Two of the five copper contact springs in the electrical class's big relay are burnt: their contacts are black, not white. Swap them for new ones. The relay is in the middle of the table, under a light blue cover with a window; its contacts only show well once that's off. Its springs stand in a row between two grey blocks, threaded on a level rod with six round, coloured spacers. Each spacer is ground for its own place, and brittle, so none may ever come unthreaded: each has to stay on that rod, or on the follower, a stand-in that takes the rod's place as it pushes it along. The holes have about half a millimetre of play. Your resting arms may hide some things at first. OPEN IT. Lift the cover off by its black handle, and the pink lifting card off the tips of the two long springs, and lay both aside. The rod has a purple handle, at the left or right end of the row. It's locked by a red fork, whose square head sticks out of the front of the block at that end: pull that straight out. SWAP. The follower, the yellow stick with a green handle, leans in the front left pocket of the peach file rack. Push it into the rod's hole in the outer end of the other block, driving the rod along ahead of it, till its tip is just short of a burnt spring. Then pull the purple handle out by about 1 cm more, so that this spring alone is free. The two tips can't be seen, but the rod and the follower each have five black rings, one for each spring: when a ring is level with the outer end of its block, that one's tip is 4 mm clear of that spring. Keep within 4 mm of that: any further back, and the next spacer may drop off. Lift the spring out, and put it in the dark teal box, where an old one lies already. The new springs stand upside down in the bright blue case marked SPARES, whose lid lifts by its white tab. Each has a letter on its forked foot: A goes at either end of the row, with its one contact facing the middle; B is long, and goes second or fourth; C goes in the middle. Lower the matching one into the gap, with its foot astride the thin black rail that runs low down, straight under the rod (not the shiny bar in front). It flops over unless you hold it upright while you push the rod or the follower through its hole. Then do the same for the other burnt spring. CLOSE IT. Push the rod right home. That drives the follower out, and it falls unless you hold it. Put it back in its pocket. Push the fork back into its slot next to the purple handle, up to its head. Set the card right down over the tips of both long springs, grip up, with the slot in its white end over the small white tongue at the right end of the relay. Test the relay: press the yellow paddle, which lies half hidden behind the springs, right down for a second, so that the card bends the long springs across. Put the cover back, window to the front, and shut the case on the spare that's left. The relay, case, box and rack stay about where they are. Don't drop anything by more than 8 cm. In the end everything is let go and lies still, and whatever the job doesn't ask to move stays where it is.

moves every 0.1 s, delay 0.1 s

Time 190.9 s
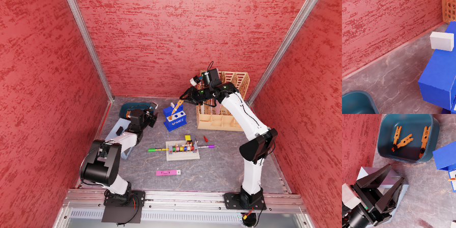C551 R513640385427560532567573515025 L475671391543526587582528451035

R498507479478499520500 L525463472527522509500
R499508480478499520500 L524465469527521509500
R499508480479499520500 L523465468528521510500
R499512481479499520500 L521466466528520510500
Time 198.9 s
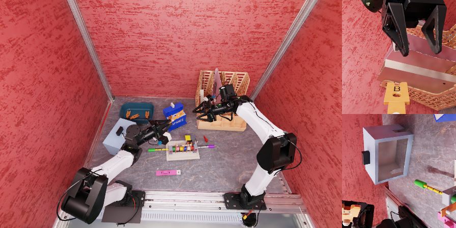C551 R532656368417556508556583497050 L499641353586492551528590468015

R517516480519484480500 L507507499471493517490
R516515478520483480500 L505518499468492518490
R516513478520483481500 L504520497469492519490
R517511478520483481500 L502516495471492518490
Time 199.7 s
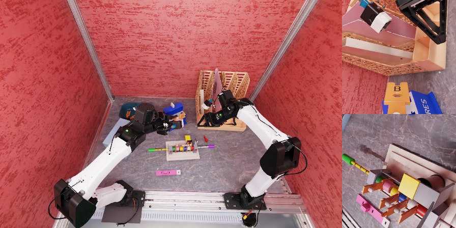C551 R541667360440580509575552540050 L505639352573543552510570429015

R517509491523485482500 L502518490473493516490
R517508492523485482500 L502519489473493515490
R517508493523486482500 L502518488473493515490
R518508493522486482500 L502518487474493515490
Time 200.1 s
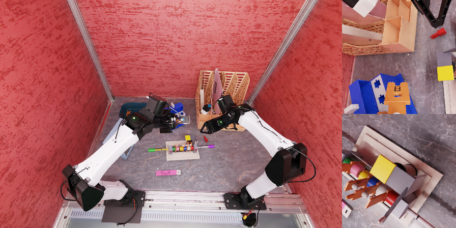C551 R545672356451586516576532557050 L507642350563563545506554416015

R518507493522486482496 L502518487474494515490
R517507494522486482500 L502520485474494515490
R517507494522487482500 L501522485474494515490
R517507495522487482500 L502524483474494515490
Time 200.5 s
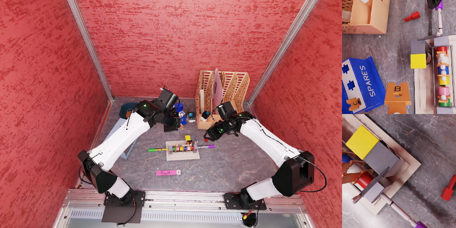C551 R551677352466590526569505573046 L510646349549582529505531405015

R518507496522487482500 L503528485475495514490
R517507497522487482500 L504531486476495514490
R515504498521489484500 L504538490480497513490
R513502499519491486500 L504543492483498512490
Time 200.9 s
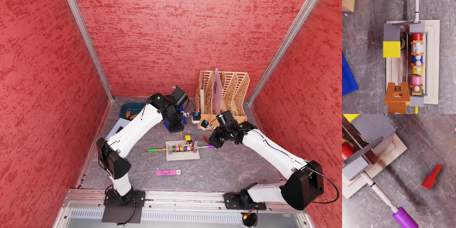C551 R555681348476590535558484580046 L511654347537592515508513401015

R512500501517492488500 L504546495486499511490
R509498503514494491500 L503537496489500508490
R510500501515493489500 L503535497492501506490
R512503498517491487500 L504533498495502504490
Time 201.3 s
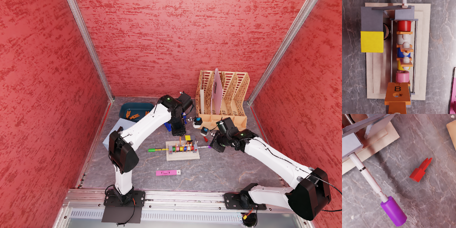C551 R558684347483588545548468582046 L512665346527596504509502400015

R514506494519489485500 L504524498497502502490
R516505495521489484500 L505516499
R515504497522489483500 L505508500
R515503499522489483500 L504507499
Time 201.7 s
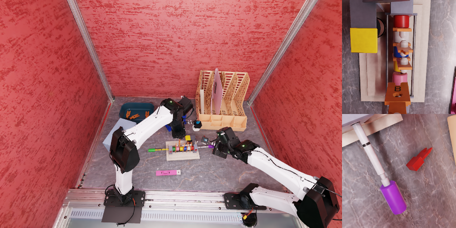C551 R562689342489583555532451581046 L512671346525597502509500400015

R515503499522489483500 L503507497497502501490
R516502499523490483500 L502507497497502501490
R513502498522489484500 L502507497497502501490
R511501499521489486500 L501504497
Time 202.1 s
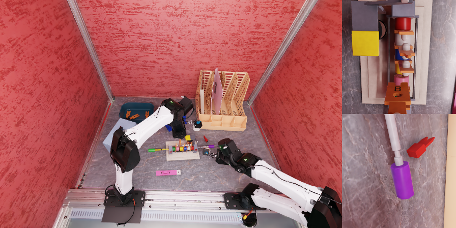C551 R567694339495574567510434574046 L513672347524597502509500400015

R507497502517492490500 L501502496
R504496507512496494500 L500500496
R500496511509499497500 L500500497
R500499512506500499500
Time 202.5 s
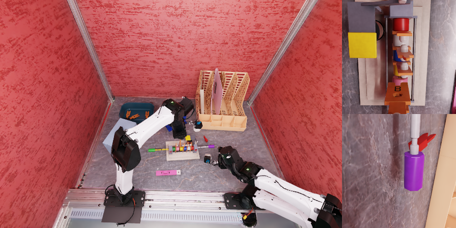C551 R569697338495566575496425566046 L513673346524597501508499400015

R501502510505501500500
R501501510504501501500
R500502509504501501500
R499501508503501502500
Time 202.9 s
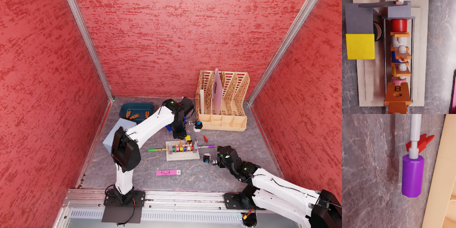C551 R569698340497565576494424564046 L513673346525597500507498400015

R498500506503500502500
R498498504503500502500
R498497503502500502500
R499498501
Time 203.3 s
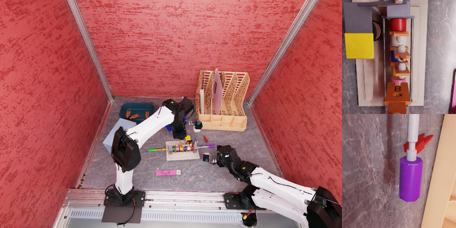C551 R569699341496564577494423564046 L513673346524597500507498400015

R500498501
R500498501
R500498501
R499498501
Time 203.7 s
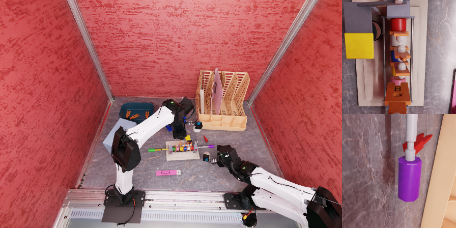C551 R569699341497564577494423563046 L513673346524597500507498400015

hold
hold
hold
hold
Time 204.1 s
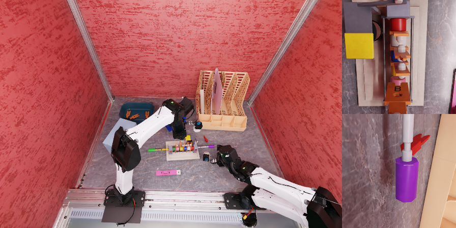C551 R569698342496563578495422563046 L513673346524597500507498400015

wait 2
L500499500502499499490
L501499500503499497490
L501500501504499497490
L503498502505500496490
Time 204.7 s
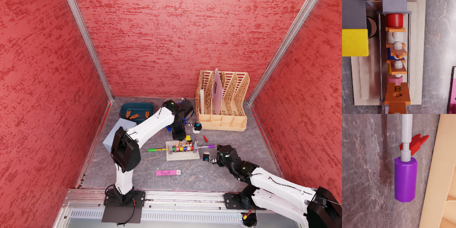C551 R569698342496563578495422563046 L512675345523597499507497400015

L504496504505500496490
L504498503504500497490
L504500503504500497490
L503501503504500498490
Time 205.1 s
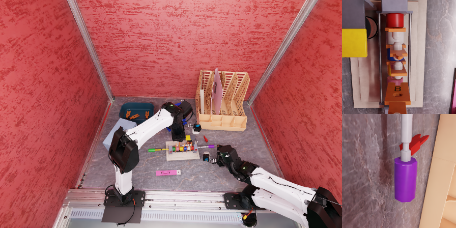C551 R569698342496563578495422563046 L512677345524597500507498400015

L503500503504500498490
L503501503503500498490
L503503502
L502505501
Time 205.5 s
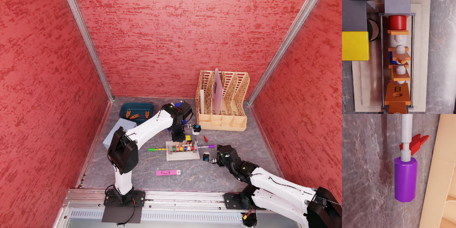C551 R569698342496563578495422563046 L513678345525597501507500400015

L502508501
L500500500500500500490
hold
hold
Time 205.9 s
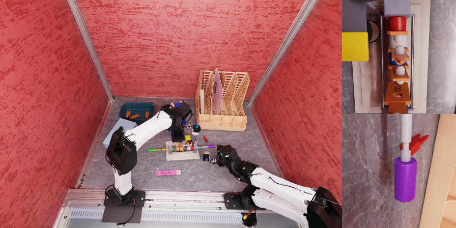C551 R569698342496563578495422563046 L512678345527596502507500400015

hold
L502499502
L502499502
L502499502
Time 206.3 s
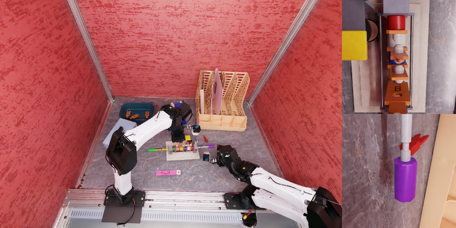C551 R569698342496563578495422563046 L512678345526596502507500400015

L502500502
L501500502
hold
hold
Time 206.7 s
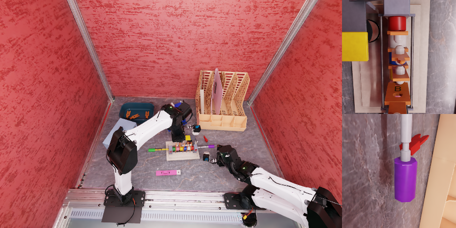C551 R569698342496563578495422563046 L513678345526596502507500400015

hold
R489499509502500502500 L499493499499500501490
R478497518504500503500 L498487498498500503490
R479495519505500503500 L498488498498500503490
R479493523506500504493 L498486498498500503490
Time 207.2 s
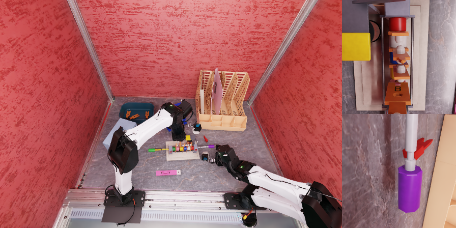C551 R566703343497566575493425566046 L513674346526596502507500400015

R481489528507500505493 L498487498498500503490
R483490525507500504500 L498490498
R489495520505500503494 L498494497499500502490
R493497516504500502494 L497499496
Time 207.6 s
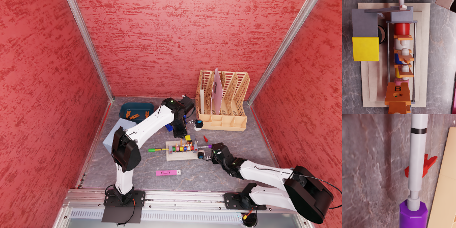C551 R563704348496564577495423564037 L514670347526597502507500400015

R496501514 L498501497500500502490
R496503511501499500500 L500500499
R496500509
R496498507 L500503500
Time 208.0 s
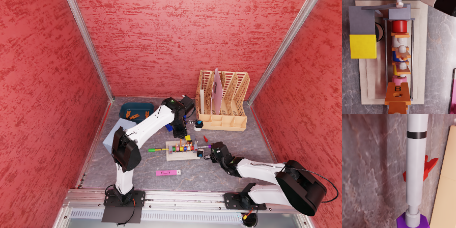C551 R563707350497564577496423564034 L514670346525597501507499400015

R496496506 L499506500
R496496505 L499509499500499500490
R497497504 L498512498
R497497504 L498510498
